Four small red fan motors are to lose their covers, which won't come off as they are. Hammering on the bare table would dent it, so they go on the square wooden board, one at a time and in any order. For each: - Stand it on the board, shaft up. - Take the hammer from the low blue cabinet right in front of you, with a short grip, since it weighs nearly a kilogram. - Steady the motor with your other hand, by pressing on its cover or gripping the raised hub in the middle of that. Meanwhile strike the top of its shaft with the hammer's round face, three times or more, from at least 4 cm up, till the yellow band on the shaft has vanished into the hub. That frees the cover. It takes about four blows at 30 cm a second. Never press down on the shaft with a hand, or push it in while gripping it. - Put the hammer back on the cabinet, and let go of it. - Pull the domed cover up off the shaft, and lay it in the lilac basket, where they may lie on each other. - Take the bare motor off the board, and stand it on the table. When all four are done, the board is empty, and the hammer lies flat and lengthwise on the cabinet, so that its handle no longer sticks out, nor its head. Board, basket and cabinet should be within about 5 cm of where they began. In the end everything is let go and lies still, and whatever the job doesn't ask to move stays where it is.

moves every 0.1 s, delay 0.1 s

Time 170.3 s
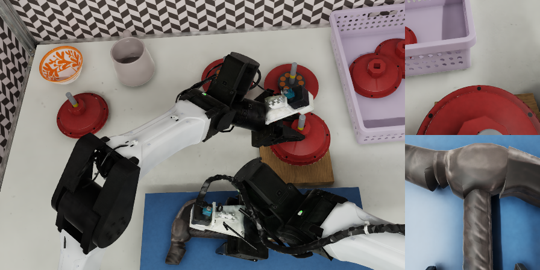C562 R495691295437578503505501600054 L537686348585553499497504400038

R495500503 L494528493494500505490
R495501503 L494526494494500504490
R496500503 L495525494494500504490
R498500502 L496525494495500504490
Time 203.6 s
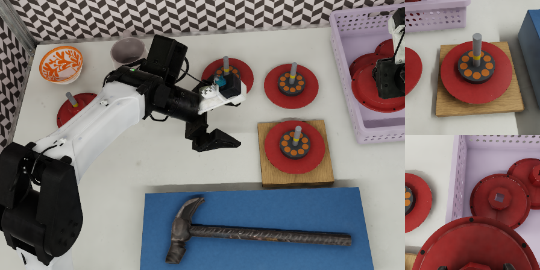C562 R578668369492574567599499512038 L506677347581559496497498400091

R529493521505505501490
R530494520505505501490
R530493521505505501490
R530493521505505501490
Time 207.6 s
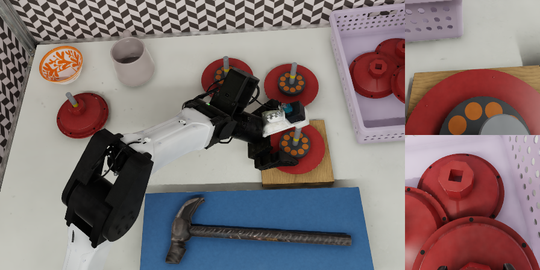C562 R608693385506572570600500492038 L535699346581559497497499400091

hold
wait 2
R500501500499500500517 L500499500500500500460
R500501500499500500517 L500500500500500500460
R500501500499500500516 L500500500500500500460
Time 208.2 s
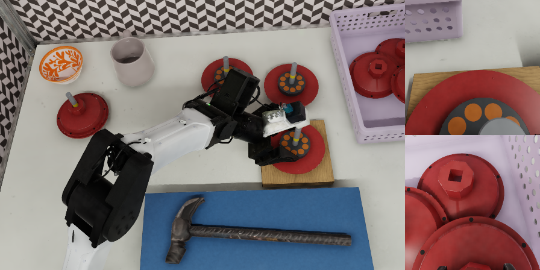C562 R608693385506571570600500492045 L535699346581559497497499400068

L500499501500500500460
L500499501500500500460
L500499500500500500460
L500499501
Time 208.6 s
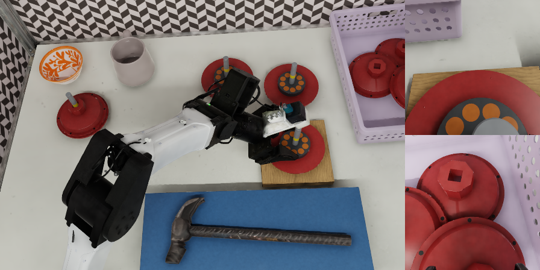C562 R608693385506572570600500492054 L535699346581559497497499400064

R499479495 L505480503504502495490
R498458492 L511460506508503490490
R494445486500496501500 L512449507509504488490
R490434480503492500500 L513437507510504486490
R484438475504489500500 L506432510510503486490
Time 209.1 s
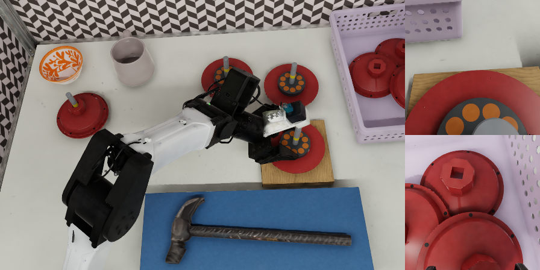C562 R607689383505574567600501492054 L535698346581559497497499400064

R480448473504486500500 L498430511510501487490
R475466470503485501500 L488432513509499488490
R471481466501484501500 L480431517510498488490
R470489464500483501500 L473434521510496488490
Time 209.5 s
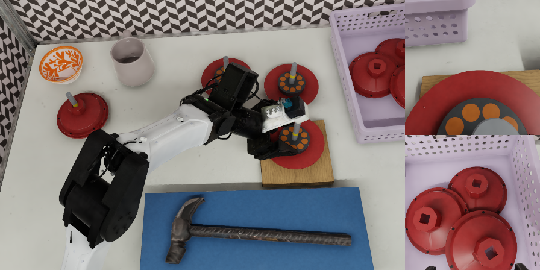C562 R603674377498571570600501502054 L534695348581559499499499400064

R469487466502482501500 L471442520509496488490
R468485468503481501500 L471450516509496489490
R467484468504480501500 L474454514509496489490
R466485469504479501500 L476452514510496489490
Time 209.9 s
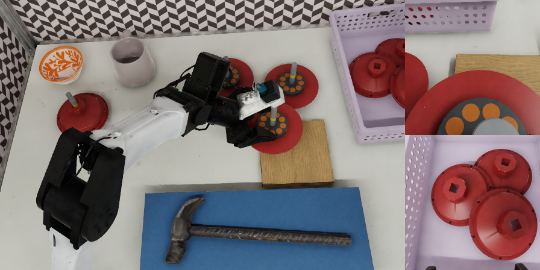C562 R596674367487572568599503515054 L522692354581559507509499400064

R465487467504479501500 L477448518512496488490
R465488467504478501500 L477445521513495488490
R465488466504478502500 L476444522514494488490
R465488466504477502500 L475446522514494489490
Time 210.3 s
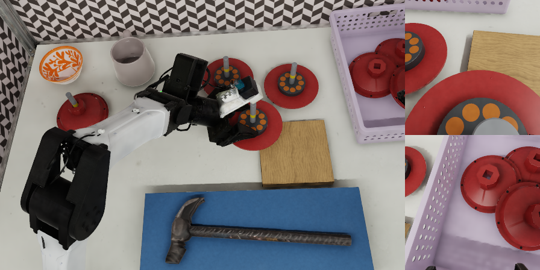C562 R589673359475571566595504531054 L512693358580559513517498402064

R464489465504477502500 L476448521514493490490
R463490464504477502500 L475450522514493490490
R463491463504477502500 L475451522514493490490
R462491462504476503500 L474450523514493491490
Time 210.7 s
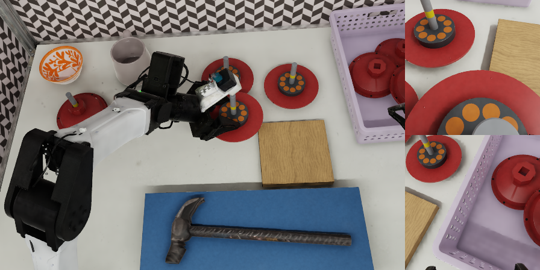C562 R582671350463569562588504547054 L502692363578559521527498404064

R461491462504476503500 L474450523515493491490
R461492461503476503500 L474449523515493491490
R461492461503476503500 L474450523515493492490
R462493460503476503500 L474450523515493492490
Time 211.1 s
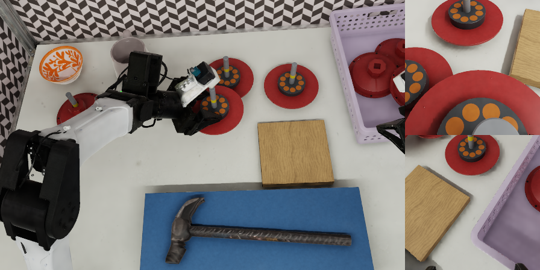C562 R574670342451567556578504563054 L492693368575559529537498407064

R463493459503476504500 L474451523516494493490
R463494458502476504500 L473452522516494493490
R463493458502476504500 L473453523516494493490
R462493457502477504500 L473455523516495494490
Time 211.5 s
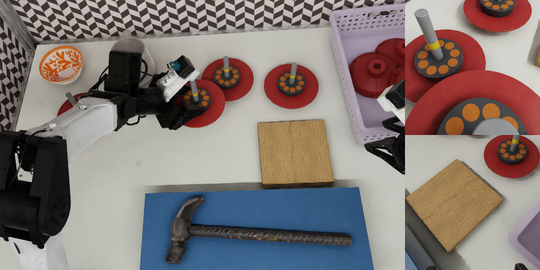C562 R566669333441566546564503577054 L481693373572559537546498411064

R463494457502477504500 L474456523516495494490
R464494456502478505500 L476463522516496494490
R466494457502479505500 L478469522516496495490
R466494456501480505500 L485478518515497495490
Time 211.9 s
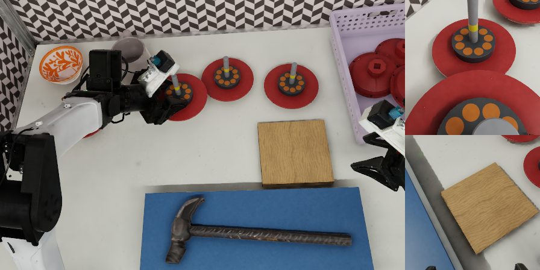C562 R557669324432565535548502588054 L471693377569558544554500416064

R466493456501480505500 L492485515514498495490
R467493456501481505500 L499489512513500495490
R468493456501482505500 L502490511512502496490
R469494456501483505500 L503487511512502496490
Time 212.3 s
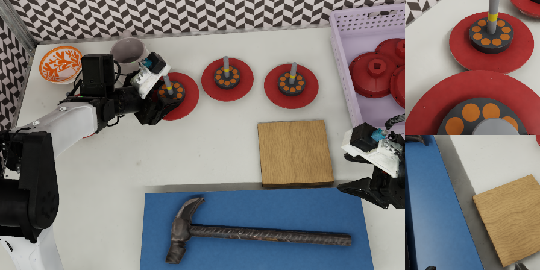C562 R549668315427564524532501595054 L467696379567557548557501418064

R469493457500483505500 L503483511512502496490
R472494459500485505500 L501487507509501497490
R475495463499487505500 L500492504507501498490
R480495467499490505500 L499496502504501498490
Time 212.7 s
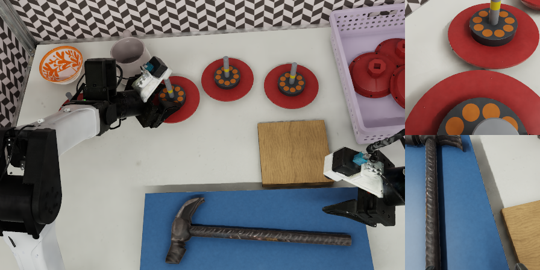C562 R540667306423563514518500598054 L467699379567557548558501418064

R486495475498493505500 L500493503505501498490
R488495477498494504500 L500492503505501498490
R488496478498495504500 L500491502505501498490
R488496477498495504500 L500491501504501498490
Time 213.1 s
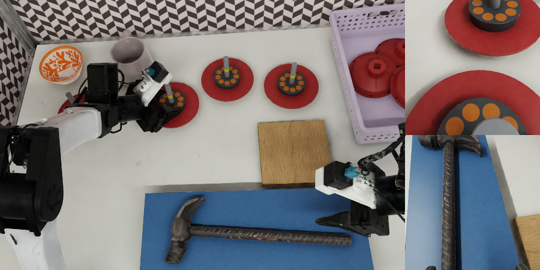C562 R537667301422562510512499599054 L467703378565560547559499419064

R489496479498496504500 L500492501503501498490
R490496481498497504500 L499495500502501498490
R491497482498497504500 L499498499
R491497482498497503500 L499501497500500499490
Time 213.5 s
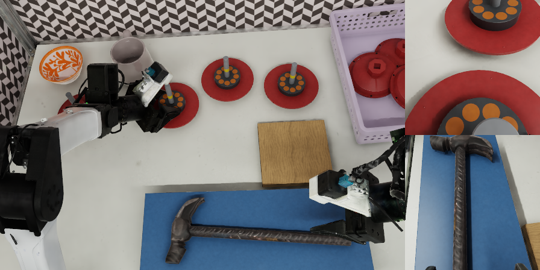C562 R534667298422562507509499600054 L467703378565560547559499419064

R493497484498497503500 L498501497
R495497486498497503500 L498501497
R497498488498498503500 L498501498
R497498489498498503500 L499501497
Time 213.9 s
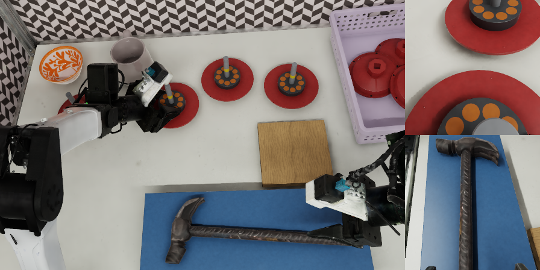C562 R533666296421561506507499600054 L467703378565560547559499419064

R497498489498498503500 L499501497
R497498489498498503500 L499501498
R497498489499498503500 L499500498
R498497492 L499500498
R499498495 L499500498
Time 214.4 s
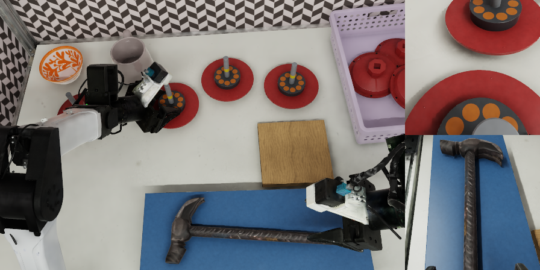C562 R533666295420560505507500600054 L466703378565559547559499419064

R499499498 L499500498
L499500498
L499500498
L499500498
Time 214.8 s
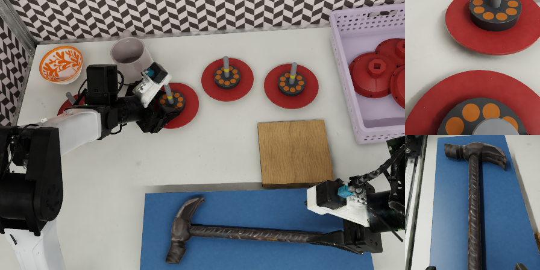C562 R532666294419559504506501600054 L466703378566559547559499419064

L499500498
L499500498
L499500498500501500527
L499501498500501500527
L500500499500500500524
L501498501
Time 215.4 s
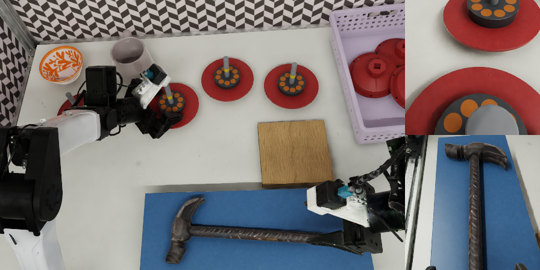C562 R532666293419559504506501600054 L466704377566559547559499419089

L501498501
L501498501
L495490497
L489482493
L483475489
L479471489502499500500
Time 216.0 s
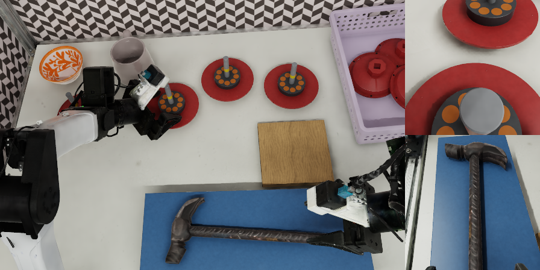C562 R532666293419559504506501600054 L464702375565560547559498419090

L478474486501498499500
L479480483500497499500
L479485482500495499500
L478487482501494499500
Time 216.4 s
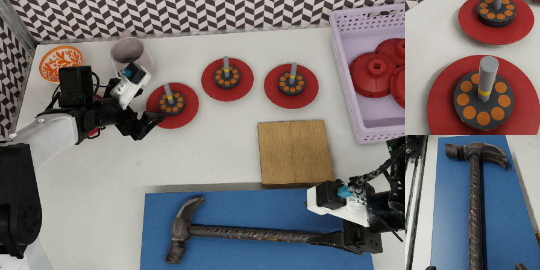C562 R532666293419559504506501600054 L456694371563559550563499422090

L476488483501493499500
L474488486502492499500
L473489488502491499500
L472490489502490499500
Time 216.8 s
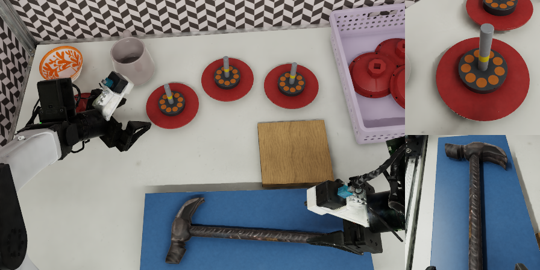C562 R532666293419559504506501600054 L448691364559560554569498427090

L471490491503489499500
L470490493503489499500
L469490495504489499500
L468490497504488500500
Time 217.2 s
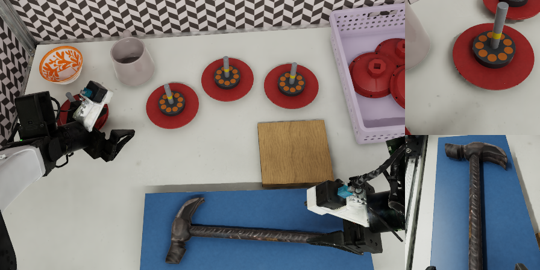C562 R532666293419559504506501600054 L439690358553559560576498435090

L467491499503488500500
L466490501503489500500
L465491502503489500500
L465492501503489500500
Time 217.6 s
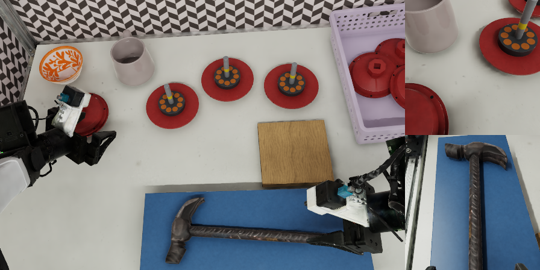C562 R532666293419559504506501600054 L428688356546558567583499445090

L467493502502490499500
L467492504502490499500
L469492505502492500500
L472491506503493500500
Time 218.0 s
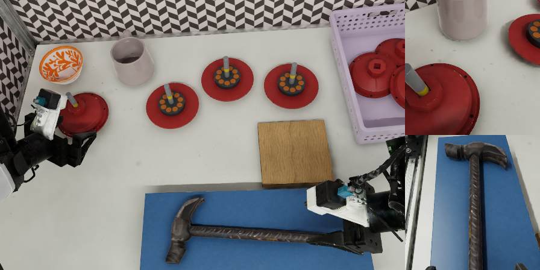C562 R532666293419559504506501600054 L417687355538558572589498454090

L477490507503495500500
L485490508503497500500
L487490509503499500500
L489492508
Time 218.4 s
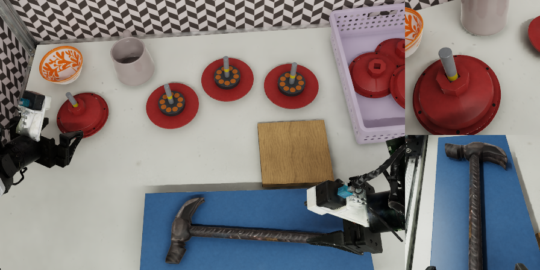C562 R532666293419559504506501600054 L411686354533558575592499460090

L488493508502499499500
L489495507
L490497506
L490497506501500499500
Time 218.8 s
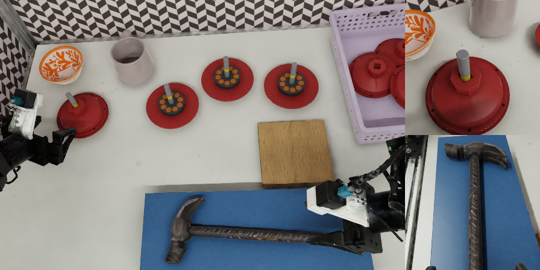C562 R532666293419559504506501600054 L407684355532557576593499462090

L491499507
L494500507
L496501507
L498500506
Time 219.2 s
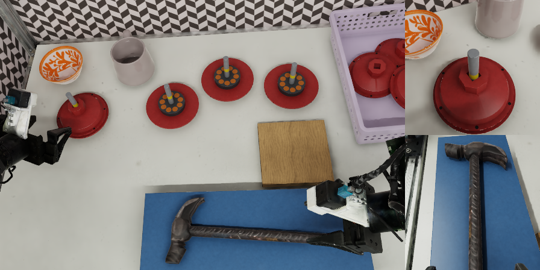C562 R532666294419559504506501600054 L405684355531556577593499463090

L498500506
L498500506
L498500506
L498500505
L499500503
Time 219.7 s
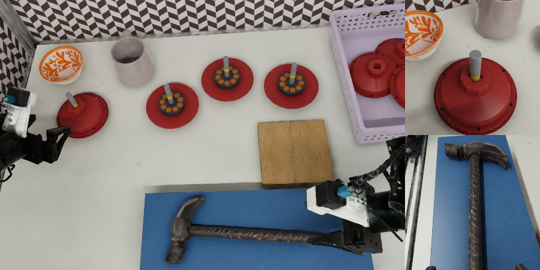C562 R532666294419559504506501600054 L405684356532556576593499462090

L500499502
hold
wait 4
L503507510
L507513518
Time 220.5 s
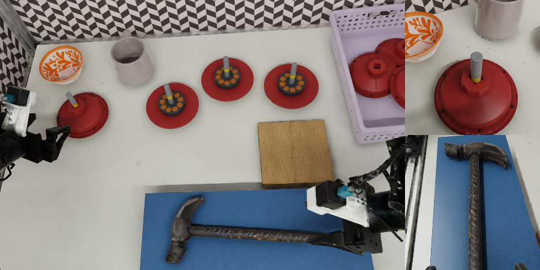C562 R532666294419559504506501600054 L405684356532556576592499462090

L509519526
L511519528
L504510521501497501500
L502506521502496502500
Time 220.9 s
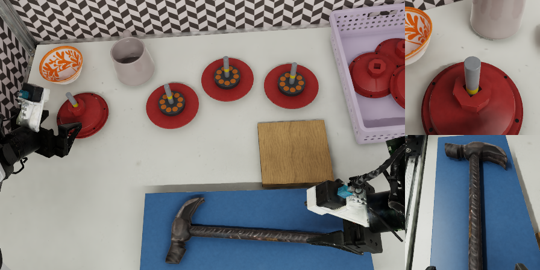C562 R532666294419559504506501600054 L408691363535557574591497459090

L501505520502496502500
L502508521501496502500
L502507515500497501500
L502506512500497501500
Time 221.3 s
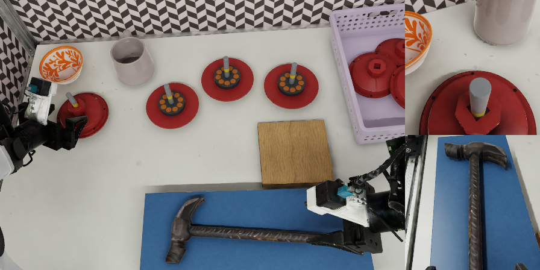C562 R532666294419559504506501600054 L410694368534556575591499460090

L500504511501497501500
L501505511501497501500
L502505511500497500500
L502505510500497500500
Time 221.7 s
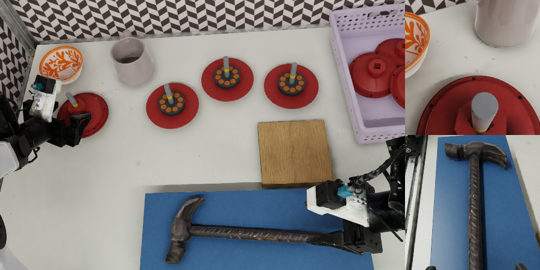C562 R532666294419559504506501600054 L410696371534556576592499460090

L501504511500497501500
L501504510500497501500
L501503507500497501500
L500502505500497500500
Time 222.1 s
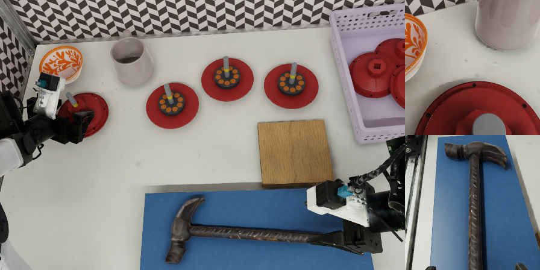C562 R532666294419559504506501600054 L411697373534556576592499460090

L499501503500497500500
L499502503
L499502502
L499502502
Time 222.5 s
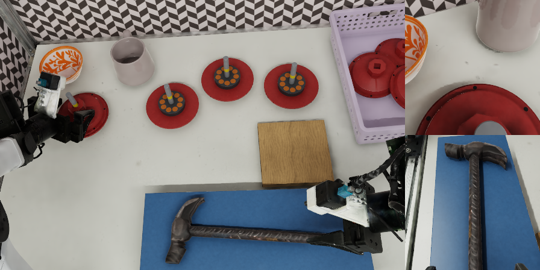C562 R532666294419559504506501600054 L411697374533556576592499460090

L499502501
hold
hold
hold
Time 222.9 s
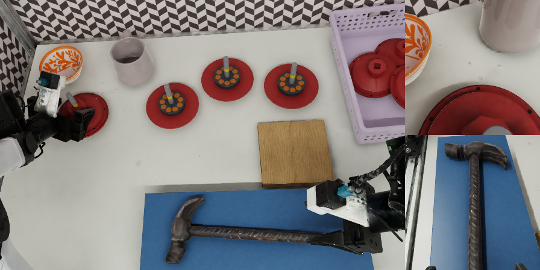C562 R532666294419559504506501600054 L411697374532556577593499462090

L501502499
L501502499
L501502499
L501501499
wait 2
L500501499500500500460
L500501499500500500460
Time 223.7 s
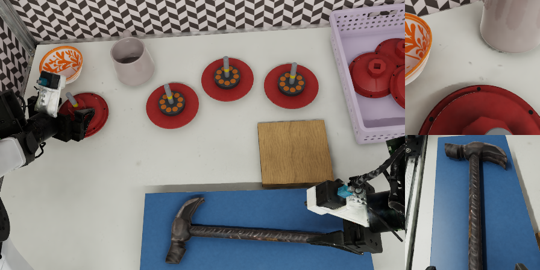C562 R532666294419559504506501600054 L411697374532556577593499462081

L500501499500500500460
L500501499500500500460
L500501499500500500460
L499501499499500500463
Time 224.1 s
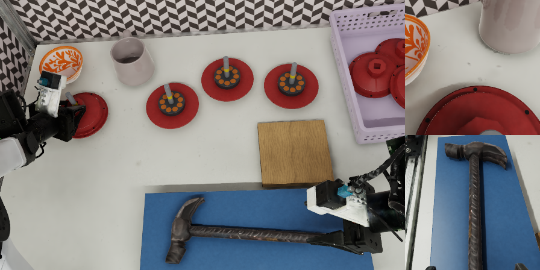C562 R532666294419559504506501600054 L411697374532556577593499462038

L499501499499500500463
L500501499499500500463
L500487504505501501490
L500472510510502502490
L499462514513503503490
L500448517517503504490
L500434519520504504490
L503422517520506504490
L502422517519506504490
L502423518520506504490
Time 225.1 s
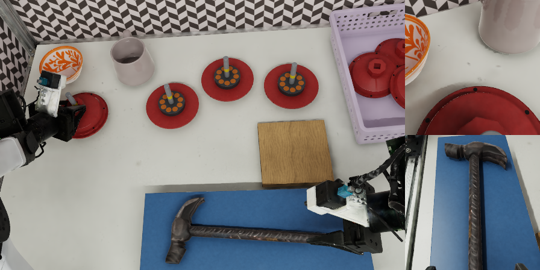C562 R532666294419559504506501600054 L412697374532556576593498462038

L502424520522506505490
L501426521523506505490
L501426521523506505490
L501425522524506505490
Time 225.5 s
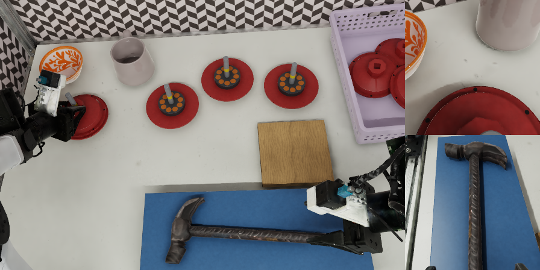C562 R532666294419559504506501600054 L412696373533558575592497462038

L502428521524506505490
L505427514520507504490
L514442505514508503490
L522459497508508502490
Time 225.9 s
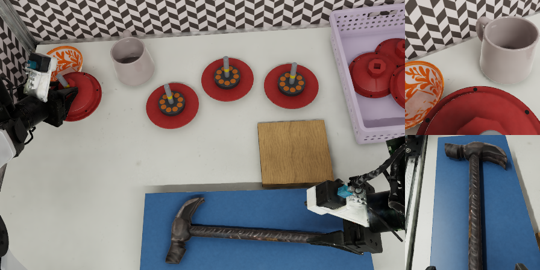C562 R532666294419559504506501600054 L412679378535547581590507458038

L529481489502508500490
L535497485498508499490
L536506484497508499490
L535510482496508500490
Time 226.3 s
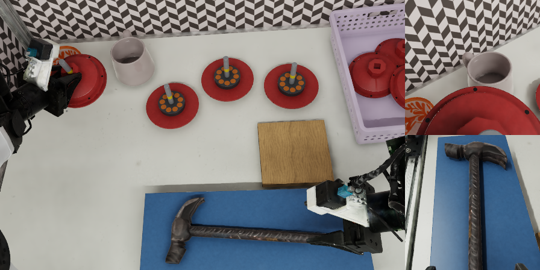C562 R532666294419559504506501600054 L421668377541541581586511450038

L533512482496508500490
L533512482497507500490
L533512482498508500490
L533511482498508500490
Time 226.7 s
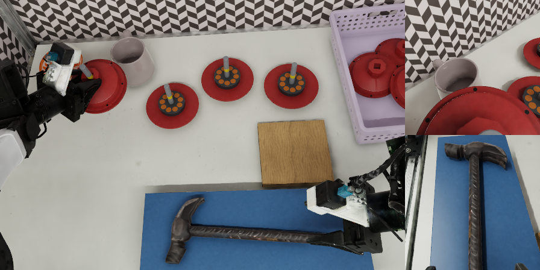C562 R532666294419559504506501600054 L432668373549543576581510442038

L532510483499508501490
L532509483499509501490
L532510482499509501490
L533510482498509500490
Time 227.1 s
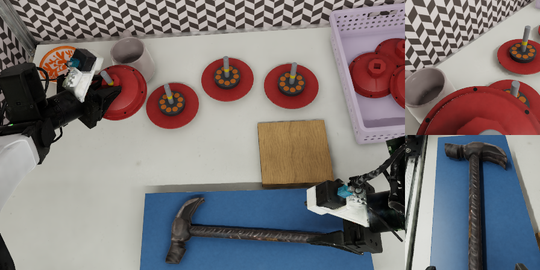C562 R532666294419559504506501600054 L444668369557543571574510434038

L533512481497509500490
L533512481497510500490
L533512482498510501490
L532513481498510501490
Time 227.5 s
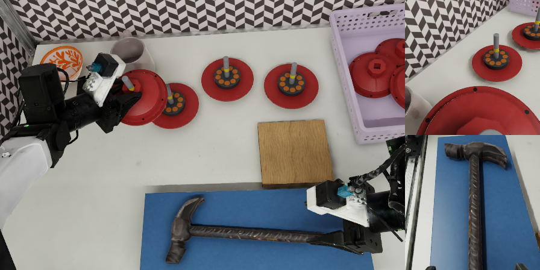C562 R532666294419559504506501600054 L455668365564543564567511426038

L532513481497510501490
L532512482497510501490
L533512483497510500490
L533511484498510500490
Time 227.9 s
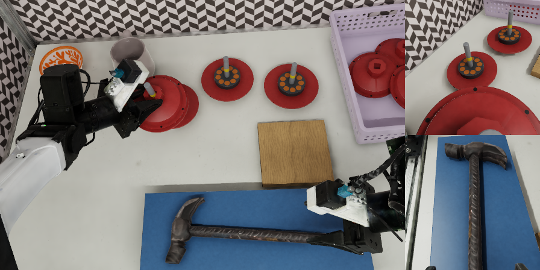C562 R532666294419559504506501600054 L466669360571543556557511419038

L533510486498511500490
L533511488498511501490
L534511490498511501490
L535511493498511501490
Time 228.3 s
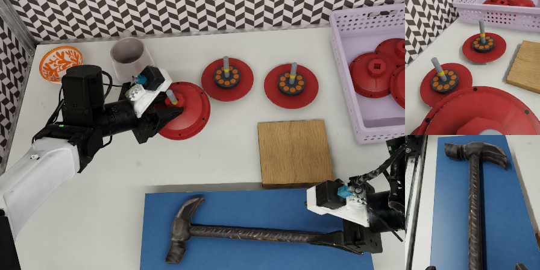C562 R532666294419559504506501600054 L477668355577543547547511413038

L535512496497510501490
L535515497496510501490
L535517497496510502490
L535518496496510502490
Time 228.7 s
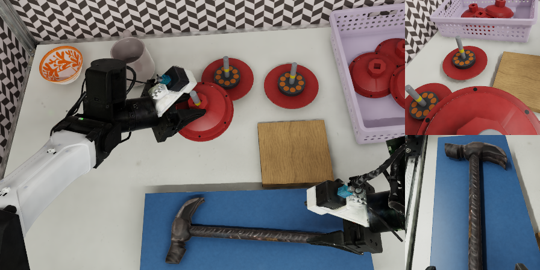C562 R532666294419559504506501600054 L489667353582542538537513408038

L536518496496510502490
L536517496496510502490
L536517497496510502490
L535517496496510502490
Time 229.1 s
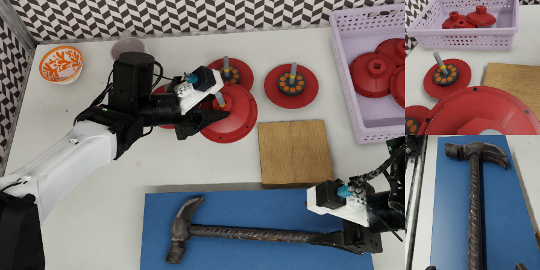C562 R532666294419559504506501600054 L501666352586543529526513404038

L535517496496510502490
L535518495495510502490
L536518495495510502490
L536519494495510502490
